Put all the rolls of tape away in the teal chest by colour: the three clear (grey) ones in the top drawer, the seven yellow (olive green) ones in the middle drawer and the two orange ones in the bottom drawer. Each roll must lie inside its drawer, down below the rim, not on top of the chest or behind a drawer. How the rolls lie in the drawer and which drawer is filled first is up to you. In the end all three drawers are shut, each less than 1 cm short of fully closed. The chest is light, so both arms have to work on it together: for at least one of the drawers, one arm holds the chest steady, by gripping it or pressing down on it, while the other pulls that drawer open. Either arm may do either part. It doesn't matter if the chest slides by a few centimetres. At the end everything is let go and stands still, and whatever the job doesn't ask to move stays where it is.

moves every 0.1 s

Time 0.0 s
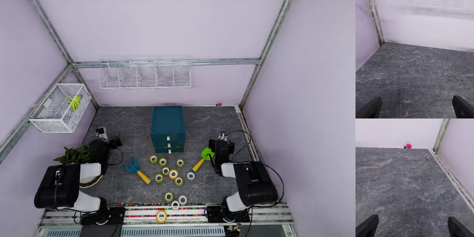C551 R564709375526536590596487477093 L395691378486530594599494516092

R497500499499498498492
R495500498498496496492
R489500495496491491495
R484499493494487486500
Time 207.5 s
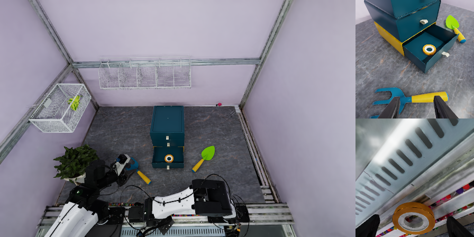C551 R483725279503600503426500568090 L441690330557554562573502431045

R500500499500500499460
R500499499500500500460
R500499499500500500460
R500499499500500500460
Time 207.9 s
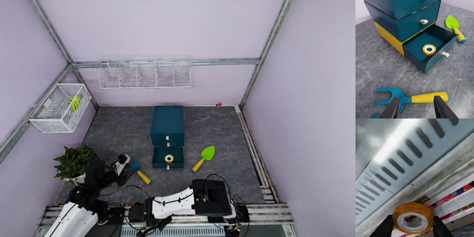C551 R483725279503600503426500567053 L441690330557554562573502431045

R500499499500500500460
R500499499500500500460
R500499500500500500460
R500491500
R500483500
R500469505500497500490
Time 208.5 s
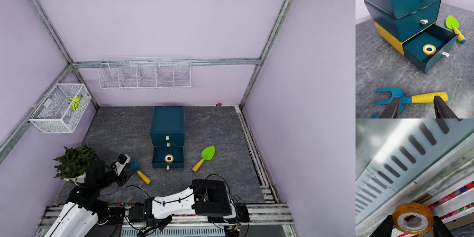C551 R484725279505600503426502567053 L441690330557554562573502431045

R498457511501495501490
R499456524502492502490
R502461536502490502490
R506470541503489500490
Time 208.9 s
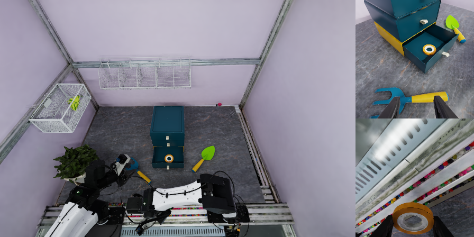C551 R483715286504600502423501564053 L441690330557554562573502431045

R507476544504488500490
R505477544504487500490
R503475545504486502490
R501474546504486502490
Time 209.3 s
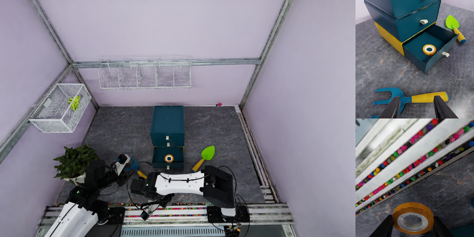C551 R485711301506600504418502557053 L441690330557554562573502431045

R502475546505486502490
R502476546505485502490
R503477546505485501490
R503477546505486501490
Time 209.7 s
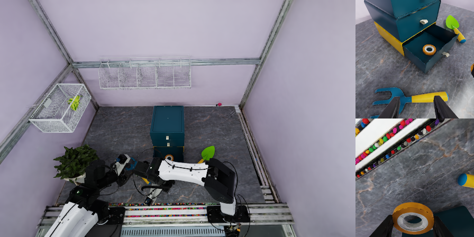C551 R485707316504600507413500549053 L441690330557554562573502431045

R503478546504486500490
R503484532503489499490
R503487532503488498490
R504490534503488496490
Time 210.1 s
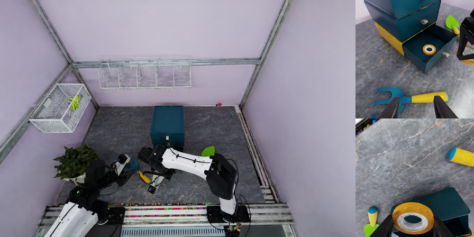C551 R485702328502600510409497541053 L441690330557554562573502431045

R504489542503488496490
R504491533503491497490
R505492533503490497490
R505493535502489496490
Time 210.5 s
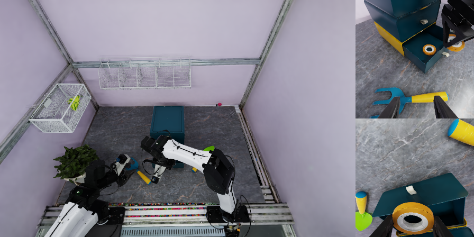C551 R486700339502599512406498533053 L441690330557554562573502431045

R503492542502488496490
R504494533502491497490
R506503529502491496490
R505511527502490496490
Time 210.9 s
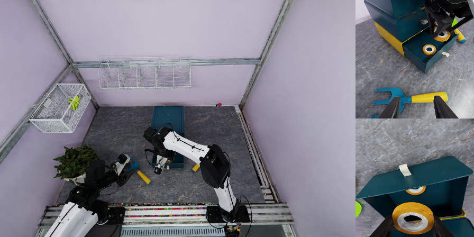C551 R487699349503599513404499528053 L441690330557554562573502431045

R501522523502492497490
R499528519502494498490
R499521513503497500490
R499521509503497500490
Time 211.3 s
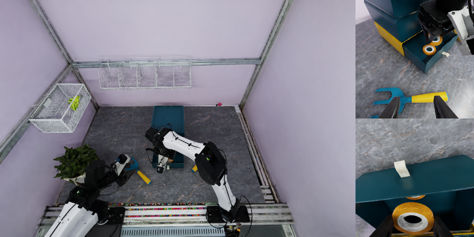C551 R486707354504599512402502521053 L441690330557554562573502431045

R499520508503498500490
R498520508
R499518508
R500516508
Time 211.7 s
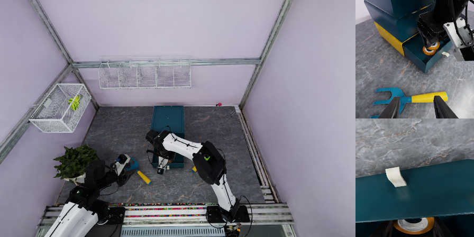C551 R486712354504599513402501520053 L441690330557554562573502431045

R501514508
R501513507
R501513506
R502513505
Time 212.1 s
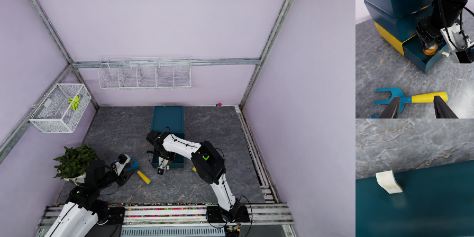C551 R486715355503599514402500520053 L441690330557554562573502431045

R502512505
R502509505
R502507505
R502505504
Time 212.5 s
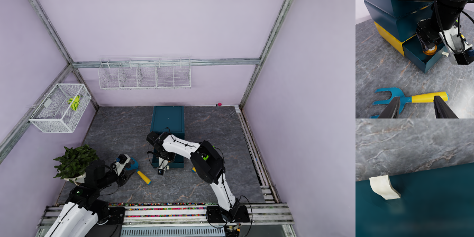C551 R485717355503599514402500520053 L441690330557554562573502431045

R503505504
R503505504
R503505504
R503504504
R503503503
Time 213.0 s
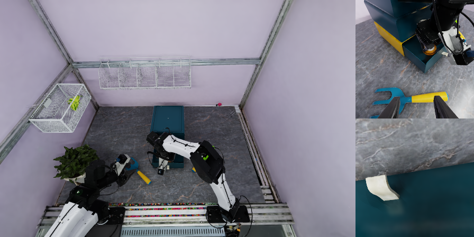C551 R485717356503599515402500519053 L441690330557554562573502431045

R503503502
R503503501
R502501501
hold
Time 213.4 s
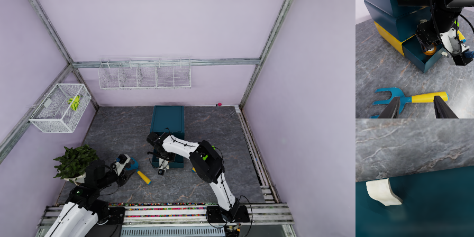C551 R486718356504599515402501519053 L441690330557554562573502431045

hold
hold
hold
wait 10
R499499499500500500514
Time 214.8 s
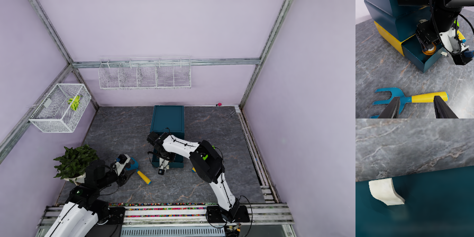C551 R486718357504599515402501520053 L441690330557554562573502431045

R499499499500500500509
R499499499500500500508
hold
hold
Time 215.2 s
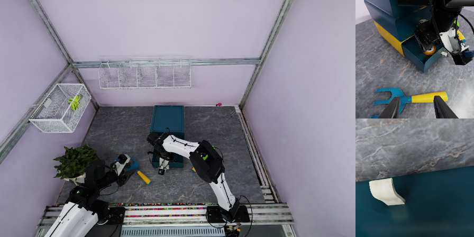C551 R486718357505599515402502520062 L441690330557554562573502431045

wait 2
R499489499
R499480497
R498467496
R498456494501501502500
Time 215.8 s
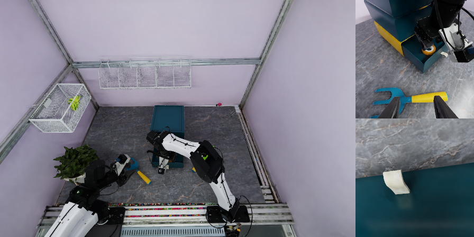C551 R487715356506599514402503520062 L441690330557554562573502431045

R499459495
R510459491502504503500 L504501500500498499500
R522462485502507502500 L509503500501496499500
R527467483502508501500 L510504501501494499500
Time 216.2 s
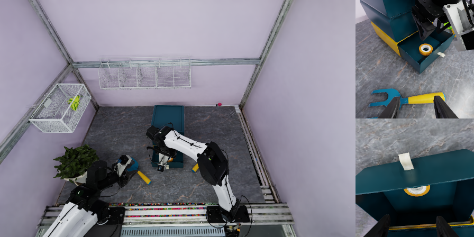C551 R488702355503599516403499523062 L444690328558554561571502430045

R534471483501509500500 L512507505502489500500
R539476486501510499500 L513507510503483499500
R544478488500512498500 L517508511505480499500
R535484491500509498500 L507505515504479498500
